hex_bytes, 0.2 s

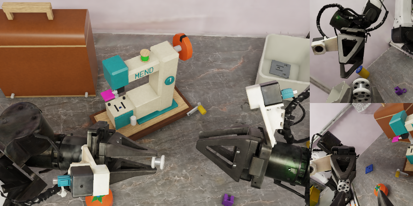R 99 417 231, -94 8 32, 29 64 71, 39. L 5 432 203, 99 -5 -12, -5 71 -70, 21. Camera 681, 3 81 59, 100 -4 0

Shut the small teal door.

80F7FC85280280A8089128008008007FE80C805E1F
